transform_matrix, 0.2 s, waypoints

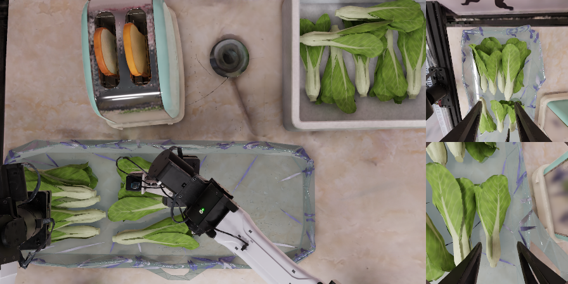R 330 131 64, 17 43 -89, 99 -8 15, 59. L 255 374 174, -1 20 -98, 100 1 -1, 56. Camera 366 10 953, 4 3 -100, 0 -100 -3
right matrix: 0.008 0.986 0.166 0.330 0.898 -0.080 0.432 0.131 0.439 0.146 -0.886 0.064; gripper: 0.059
left matrix: -0.008 1.000 -0.013 0.255 0.980 0.010 0.198 0.374 0.198 -0.011 -0.980 0.174; gripper: 0.056

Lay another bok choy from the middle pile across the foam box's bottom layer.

right matrix: -0.001 0.988 0.152 0.329 0.906 -0.063 0.418 0.147 0.423 0.138 -0.896 0.024; gripper: 0.060
left matrix: -0.008 1.000 -0.012 0.255 0.980 0.010 0.198 0.374 0.198 -0.010 -0.980 0.174; gripper: 0.055
